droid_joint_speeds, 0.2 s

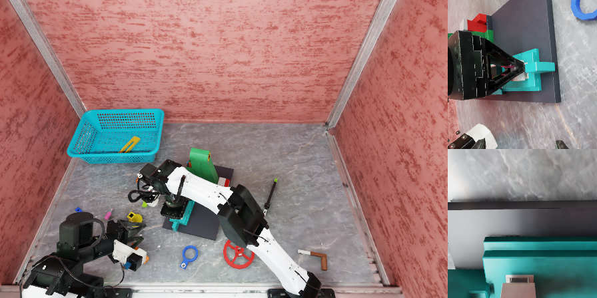R joints 56 140 128 -79 1 -19, 260 81 53, 0 -4 -100, 97 -24 1, 18. L joints -12 21 21 -39 32 95, 163 179 132, 52 -65 -55, -57 21 -80, 45. Camera -123 -66 882, 63 -1 -78, 0 -100 1

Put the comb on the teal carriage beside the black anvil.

[0.00, -0.01, -0.05, 0.03, 0.00, 0.00, 0.86, 0.00, 0.00, 0.00, 0.00, 0.00, 0.00, 0.53]
